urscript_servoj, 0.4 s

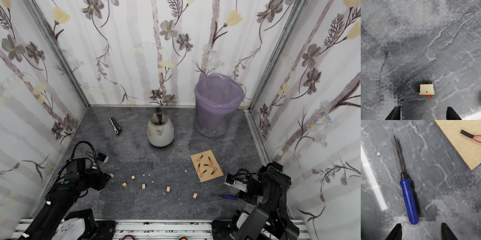R joints -38 63 34 -64 -22 -108, 143 -333 71, 19 34 -92, 93 -36 6, 40. L joints 11 49 19 -28 17 24, 220 296 62, 55 -18 -82, -34 -94 -2, 44. Camera -114 -52 864, 65 -2 -76, 0 -100 2
servoj([-0.6624, 1.0950, 0.5947, -1.1246, -0.3860, -1.8812]) # right
rq_move(150) # right
servoj([0.1922, 0.8470, 0.3344, -0.4896, 0.2887, 0.4236]) # left
rq_move(140) # left

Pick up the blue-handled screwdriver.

servoj([-0.6527, 1.1067, 0.5891, -1.1780, -0.4108, -1.8786]) # right
servoj([0.1942, 0.8471, 0.3309, -0.5233, 0.3018, 0.4316]) # left
rq_move(141) # left
